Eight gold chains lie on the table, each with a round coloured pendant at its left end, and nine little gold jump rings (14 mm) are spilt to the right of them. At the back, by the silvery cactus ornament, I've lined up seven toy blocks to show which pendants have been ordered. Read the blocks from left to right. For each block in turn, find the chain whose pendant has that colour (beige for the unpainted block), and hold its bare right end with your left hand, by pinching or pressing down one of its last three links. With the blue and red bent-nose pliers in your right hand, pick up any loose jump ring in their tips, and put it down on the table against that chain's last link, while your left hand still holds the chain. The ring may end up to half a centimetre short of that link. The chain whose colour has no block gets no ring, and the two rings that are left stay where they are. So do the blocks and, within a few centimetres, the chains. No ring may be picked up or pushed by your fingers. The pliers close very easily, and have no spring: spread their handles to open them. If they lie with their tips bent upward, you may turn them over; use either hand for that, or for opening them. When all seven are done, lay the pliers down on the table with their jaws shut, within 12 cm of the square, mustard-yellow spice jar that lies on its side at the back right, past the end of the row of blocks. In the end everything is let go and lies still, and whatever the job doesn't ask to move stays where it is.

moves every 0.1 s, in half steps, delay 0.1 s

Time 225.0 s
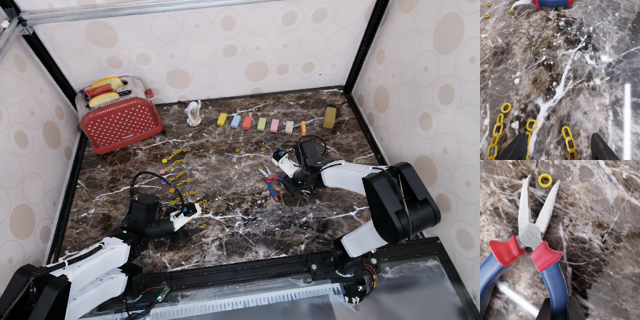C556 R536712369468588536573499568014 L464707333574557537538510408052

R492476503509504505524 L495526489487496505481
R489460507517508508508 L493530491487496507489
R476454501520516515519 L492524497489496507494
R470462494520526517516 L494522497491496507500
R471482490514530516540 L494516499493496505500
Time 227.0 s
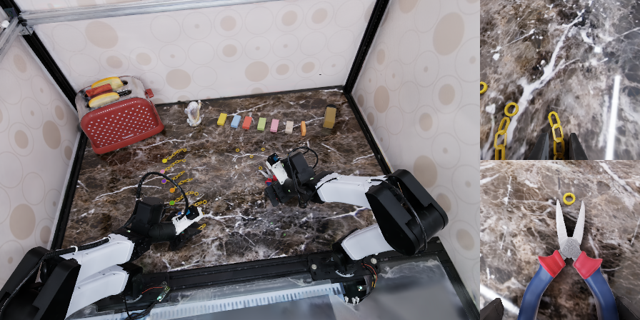C556 R527711365466582545582502558092 L463714330570564531540501408018

R514518502497506492500 L498504498
R514516502497506492500 L500504496
R514516504497506494500 L500504496
R512514503499504494500
R510508503
R506502503
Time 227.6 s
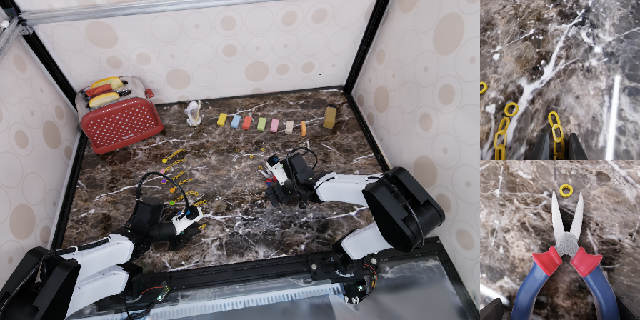C556 R528713365469584544582501557092 L463714330570564531540501408018

hold
hold
hold
hold
R498494500502500502488 L498500500500500500494
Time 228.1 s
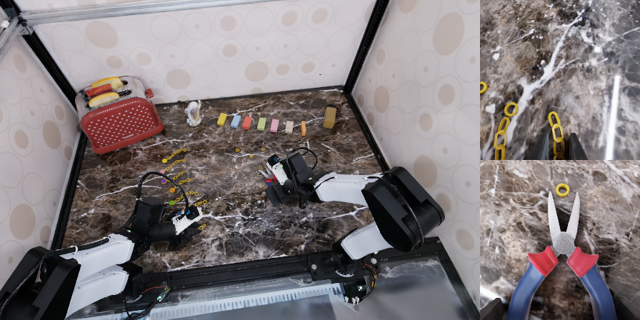C556 R529713365470584545583500556092 L463714330570564531540501408018

R498488502504500502488 L498500500500500500494
R498486502503500504486 L500500498500500500493
R498484504505500505492
R496482503505500505488
R496482503505500505492
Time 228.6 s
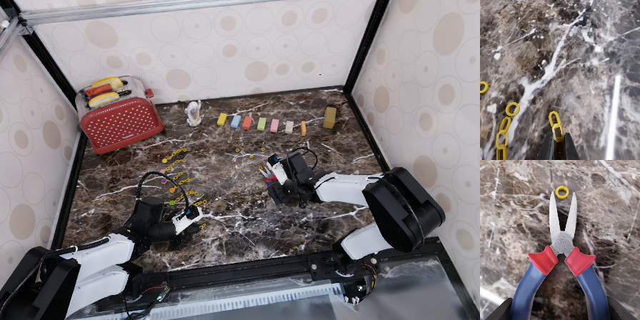C556 R529713366469583546583500556072 L463714330570564531540501408009

R496484503503500504469
R498484502503500504473
R496484502503500504460
R496484502503500504460
R496478503505500505460
